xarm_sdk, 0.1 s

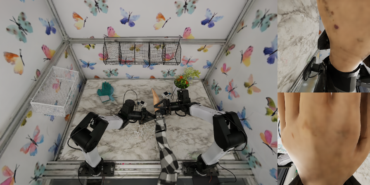R 315 -57 176, 1 97 -24, 3 -24 -97, 59. L 261 -33 158, 1 -98 -20, 8 -20 98, 2. Camera -122 70 881, 63 -1 -78, -1 -100 1
right.set_servo_cartesian([314.5, -56.7, 176.0, -103.9, -1.8, -0.2])
right.set_gripper_position(550)
left.set_servo_cartesian([261.3, -33.4, 157.8, 101.7, 4.6, 1.4])
left.set_gripper_position(14)

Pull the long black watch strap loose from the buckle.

right.set_servo_cartesian([304.6, -63.1, 156.1, -119.3, 0.4, -0.4])
right.set_gripper_position(193)
left.set_servo_cartesian([257.6, -25.6, 148.7, 104.8, 3.6, 0.7])
left.set_gripper_position(0)
